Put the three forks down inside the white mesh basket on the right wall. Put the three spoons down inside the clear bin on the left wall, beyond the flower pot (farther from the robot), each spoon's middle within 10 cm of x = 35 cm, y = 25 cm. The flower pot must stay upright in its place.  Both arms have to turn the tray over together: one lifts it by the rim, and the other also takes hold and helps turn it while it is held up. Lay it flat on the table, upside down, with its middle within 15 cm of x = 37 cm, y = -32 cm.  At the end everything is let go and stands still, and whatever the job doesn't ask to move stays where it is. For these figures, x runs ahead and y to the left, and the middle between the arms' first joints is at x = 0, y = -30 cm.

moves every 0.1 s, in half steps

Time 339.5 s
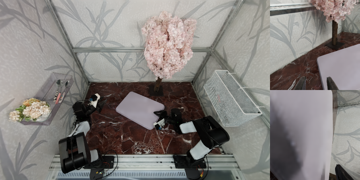C551 R539711356426542553473410533050 L444667367563505577576514437033

R544548446481494489500
R548538435482492493500
R540516429479490500500
R532502430478490505500
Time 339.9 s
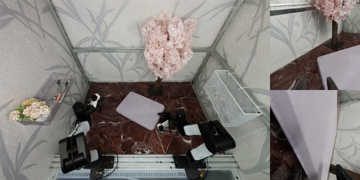C551 R547710353429544555472411536051 L444667367563505577576514437033

R518504436476490506500
R509510437472490505500
R505526436464490506500
R505526439462494504500
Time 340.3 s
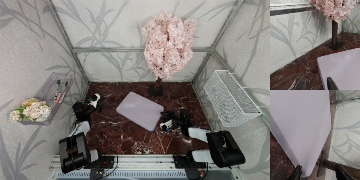C551 R550703351428542555475410536051 L444667367563505577576514437033

R503524444464494506500
R500524450466494505500
R501524456469494505500
R501522459469494505500
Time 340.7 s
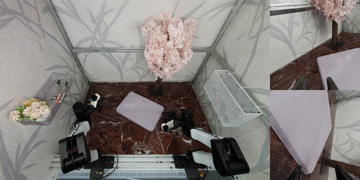C551 R552701349428544554478412541051 L444667367563505577576514437033

R500518460472494505500
R499518462472494505500
R496522462475492505500
R494528464475492505500
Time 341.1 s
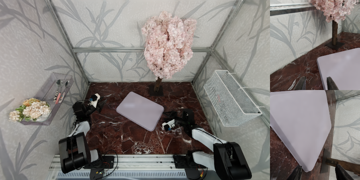C551 R553699348428544554479413544051 L444667367563505577576514437033

R493532465476492503500
R492530467479492503500
R492528469480492504500
R492528469482492503500
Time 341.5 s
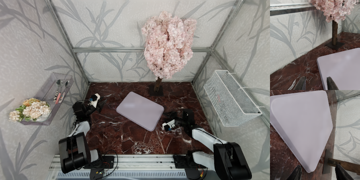C551 R553699347428545552480414547051 L444667367563505577576514437033

R492526472485492503500
R495524478486494501500
R497520485492496501500
R499516489493498499500
